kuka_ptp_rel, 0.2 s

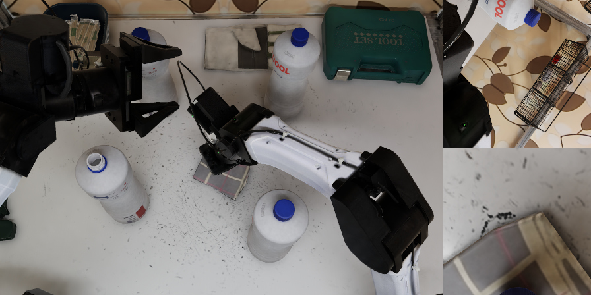R joints 44 120 88 -43 3 13, 334 4 41, 23 15 -96, 51 -86 -2, 30. L joints -21 77 84 -38 38 -99, 319 75 363, 42 -82 -40, 59 -10 80, 76. Camera -1 -2 854, 40 1 -92, 0 -100 -1

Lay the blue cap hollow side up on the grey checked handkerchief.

R: PTP_REL {A1 0.07, A2 -0.35, A3 -0.78, A4 0.69, A5 0.19, A6 0.03}
R: GRIP(13.9)
L: GRIP(76.0)
